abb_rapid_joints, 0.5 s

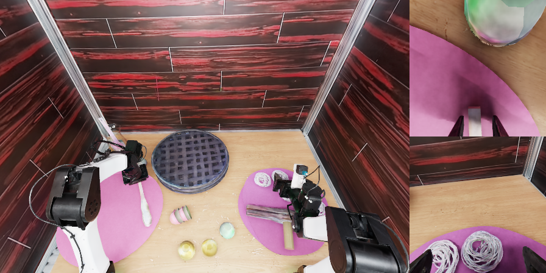R joints -11 89 17 57 -9 4, 377 -344 99, 96 -2 -26, -4 -99 -9, 94. L joints -2 114 75 -38 -6 -24, 410 308 18, 24 10 -97, 38 -93 0, 30. Camera -75 -27 796, 70 3 -71, 2 -100 -3
T_ROB_R: MoveAbsJ [-10.7,89.3,17.1,56.9,-9.1,3.7], vmax, fine, tool0;
T_ROB_R: g_MoveTo 94.0;
T_ROB_L: MoveAbsJ [-2.0,113.6,75.1,-37.7,-5.9,-23.7], vmax, fine, tool0;
T_ROB_L: g_MoveTo 30.2;

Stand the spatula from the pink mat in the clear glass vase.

T_ROB_L: MoveAbsJ [-1.9,113.8,75.0,-37.7,-5.8,-23.5], vmax, fine, tool0;
T_ROB_L: g_MoveTo 26.2;
